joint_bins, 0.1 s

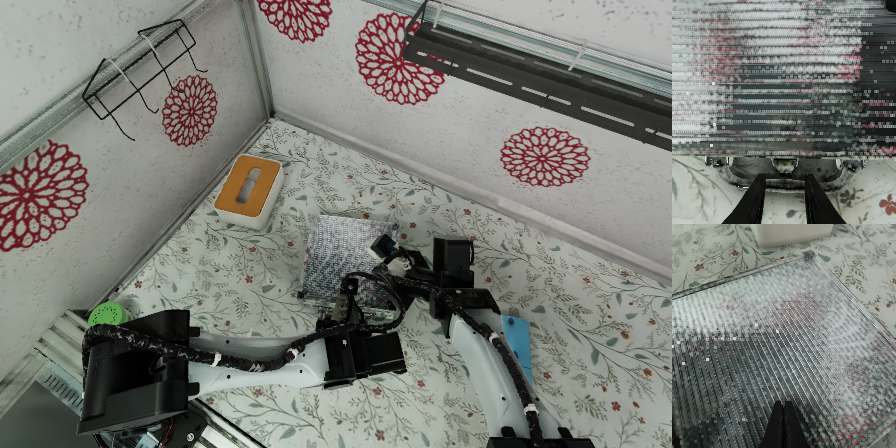R joints 28 132 98 -22 -40 -41, 431 55 76, 9 77 -63, 99 -11 1, 0. L joints -49 114 69 -37 -32 -69, 311 72 34, 51 23 -83, 37 -93 -3, 30. Camera 154 -3 764, 42 24 -87, 49 -87 -1

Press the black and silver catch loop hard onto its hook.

128 128 128 128 128 128 0 122 130 123 134 115 123 83
